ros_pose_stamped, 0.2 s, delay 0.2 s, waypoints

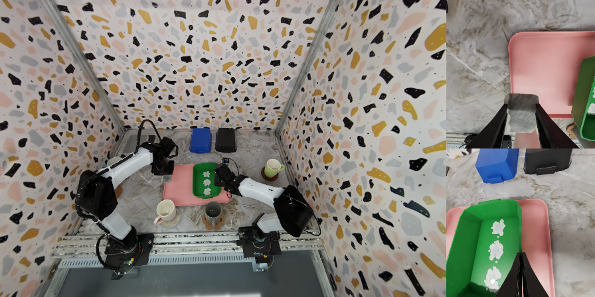R 279 -128 87, 63 18 -75, 1 -97 -22, 4. L 301 160 121, 16 0 -99, -1 -100 0, 40. Camera -180 -62 891, 64 -9 -76, -8 -100 5
right_pose: {position: {x: 0.2787, y: -0.1278, z: 0.0873}, orientation: {x: -0.936, y: 0.032, z: -0.334, w: 0.108}}
right_gripper: {position: 0.0042}
left_pose: {position: {x: 0.3012, y: 0.1598, z: 0.1206}, orientation: {x: -0.997, y: 0.003, z: -0.078, w: 0.001}}
left_gripper: {position: 0.0403}

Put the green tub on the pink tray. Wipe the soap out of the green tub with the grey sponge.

right_pose: {position: {x: 0.2888, y: -0.1279, z: 0.0930}, orientation: {x: -0.922, y: 0.050, z: -0.366, w: 0.116}}
right_gripper: {position: 0.0000}
left_pose: {position: {x: 0.3009, y: 0.1596, z: 0.1205}, orientation: {x: -0.997, y: 0.005, z: -0.078, w: 0.002}}
left_gripper: {position: 0.0338}
